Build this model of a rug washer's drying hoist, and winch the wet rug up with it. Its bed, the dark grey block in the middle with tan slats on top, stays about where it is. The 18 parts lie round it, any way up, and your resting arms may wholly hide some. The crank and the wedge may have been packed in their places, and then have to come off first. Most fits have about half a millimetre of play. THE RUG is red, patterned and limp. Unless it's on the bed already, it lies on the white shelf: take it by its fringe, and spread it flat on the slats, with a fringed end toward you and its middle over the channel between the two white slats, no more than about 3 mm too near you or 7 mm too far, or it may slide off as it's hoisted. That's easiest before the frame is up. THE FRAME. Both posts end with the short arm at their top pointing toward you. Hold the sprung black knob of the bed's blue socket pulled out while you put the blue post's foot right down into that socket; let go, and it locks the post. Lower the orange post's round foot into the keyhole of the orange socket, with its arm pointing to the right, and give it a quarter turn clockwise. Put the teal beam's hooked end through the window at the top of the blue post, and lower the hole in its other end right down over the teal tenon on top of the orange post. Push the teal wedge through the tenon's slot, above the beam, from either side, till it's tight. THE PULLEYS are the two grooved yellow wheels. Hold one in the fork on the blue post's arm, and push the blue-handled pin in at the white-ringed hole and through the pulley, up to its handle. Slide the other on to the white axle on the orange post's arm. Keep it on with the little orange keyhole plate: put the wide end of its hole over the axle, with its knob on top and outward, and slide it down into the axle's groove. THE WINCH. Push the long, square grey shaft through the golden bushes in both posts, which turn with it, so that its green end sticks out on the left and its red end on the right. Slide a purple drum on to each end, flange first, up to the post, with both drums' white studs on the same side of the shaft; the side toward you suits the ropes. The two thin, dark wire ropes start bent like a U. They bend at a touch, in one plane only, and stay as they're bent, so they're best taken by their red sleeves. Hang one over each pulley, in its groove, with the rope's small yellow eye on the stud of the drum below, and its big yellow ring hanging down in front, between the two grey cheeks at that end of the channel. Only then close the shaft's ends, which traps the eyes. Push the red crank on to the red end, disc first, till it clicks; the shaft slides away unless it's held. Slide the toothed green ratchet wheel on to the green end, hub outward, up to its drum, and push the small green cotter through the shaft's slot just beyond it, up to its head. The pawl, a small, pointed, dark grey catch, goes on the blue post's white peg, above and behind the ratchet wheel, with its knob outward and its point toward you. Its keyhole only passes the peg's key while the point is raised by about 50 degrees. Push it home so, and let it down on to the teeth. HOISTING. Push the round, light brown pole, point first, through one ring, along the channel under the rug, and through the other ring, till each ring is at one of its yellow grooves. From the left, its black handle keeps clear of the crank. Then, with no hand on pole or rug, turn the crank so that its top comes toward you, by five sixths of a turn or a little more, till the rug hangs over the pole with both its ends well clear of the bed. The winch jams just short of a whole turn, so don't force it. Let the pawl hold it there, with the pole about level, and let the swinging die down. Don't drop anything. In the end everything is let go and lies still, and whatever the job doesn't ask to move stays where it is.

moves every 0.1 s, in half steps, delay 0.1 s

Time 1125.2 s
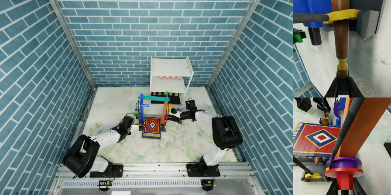C550 R543700367415551515509485598024 L466713357502575566493566425018

hold
hold
hold
hold
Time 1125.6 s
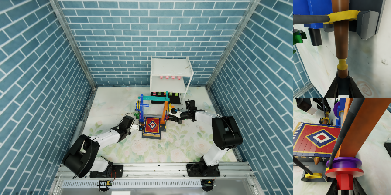C550 R543700367415551515509485598024 L466713357503575566493566425018

hold
hold
hold
hold
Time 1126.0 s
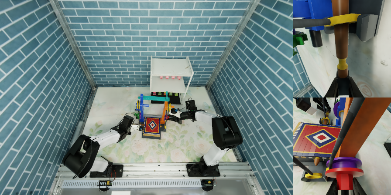C550 R543700367415551515509485598024 L466713357504575566492566425018

hold
L504502498
L510502497
L510502499
L514502499
L514506497
L510506499
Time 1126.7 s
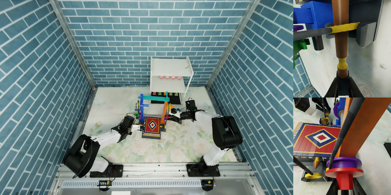C550 R543700367415551515509485598024 L468713357505575566492566425018

L510504499
L510504499500496504490
L508504499500496506490
L506504500500494506490
